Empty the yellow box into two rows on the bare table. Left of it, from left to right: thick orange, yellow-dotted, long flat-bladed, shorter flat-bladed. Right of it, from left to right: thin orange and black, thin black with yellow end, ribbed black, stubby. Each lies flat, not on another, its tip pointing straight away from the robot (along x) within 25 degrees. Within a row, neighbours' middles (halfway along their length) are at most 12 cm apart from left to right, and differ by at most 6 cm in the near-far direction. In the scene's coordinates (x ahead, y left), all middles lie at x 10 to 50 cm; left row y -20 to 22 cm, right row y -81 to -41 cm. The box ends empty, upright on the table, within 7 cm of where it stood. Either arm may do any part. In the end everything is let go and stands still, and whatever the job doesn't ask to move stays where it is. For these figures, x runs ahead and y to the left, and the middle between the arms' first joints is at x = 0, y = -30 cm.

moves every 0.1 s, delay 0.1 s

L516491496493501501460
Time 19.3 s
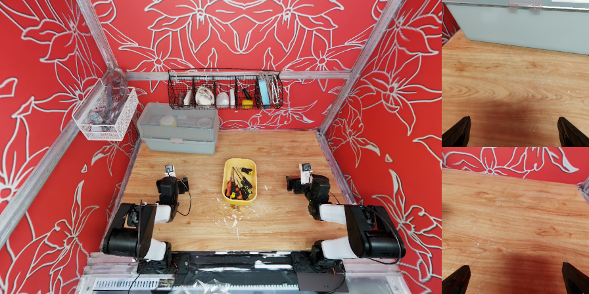C549 R594708379491541591599495512093 L441711378487546588599501515094

L532482492487502502460
L540473490483502502462
L535476487481499503483
L525493480476496505491
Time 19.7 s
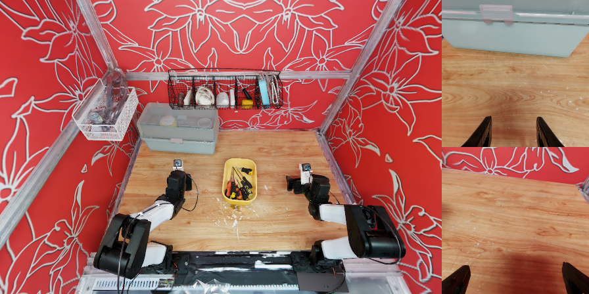C549 R594708379491541591599495512093 L454701379493551586600502507043

L524505475473496506500
L525504475474496506500
L526502477475496506500
L527503477476496507500
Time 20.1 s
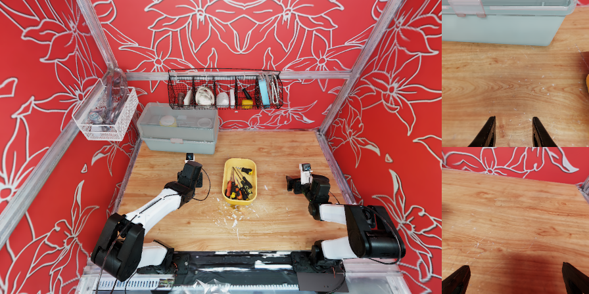C549 R594708379491541591599495512093 L467697375494567574600505503038

L528505477477496507500
L528506477478496507500
L528506477479496507500
L528504478480496507500
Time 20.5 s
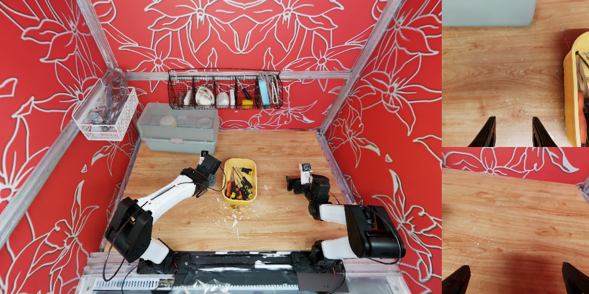C549 R594708379491541591599495512093 L481696371494580560600509499038

L528503479480497507500
L529503478480498507500
L531503477479498506500
L531503476478499506500
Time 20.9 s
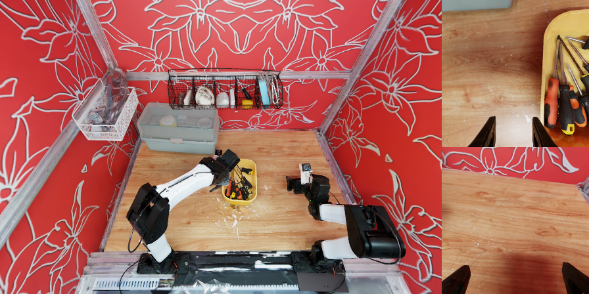C549 R594708379491541591599495512093 L494696368491588546599512496038

L531504476478499507500
L529506475478499507500
L525507474479499508500
L514507476482499507500
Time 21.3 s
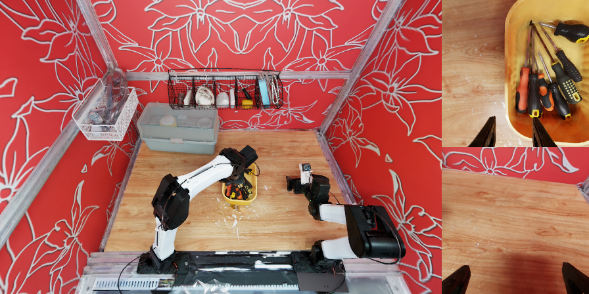C549 R594708379491541591599495512093 L509695366491594532599513492038

L505512478486498507500
L498516481490498506500
L498519484493498506500
L500518487495498505500
